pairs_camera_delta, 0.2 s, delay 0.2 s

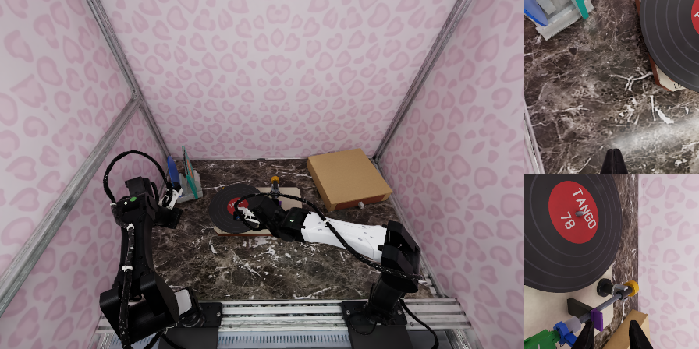R 2 116 802, -24 -18 95, 2 -98 -19, 27. L -309 157 783, 12 28 95, 97 18 -17, 0. Camera 888, -1 -65 -76

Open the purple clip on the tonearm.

R: position x=+37 y=-18 z=+17 rotation rx=-22.5 ry=+0.0 rz=-0.5 grip=+1 | L: position x=+0 y=+0 z=+0 rotation rx=+0.0 ry=+0.1 rz=+0.0
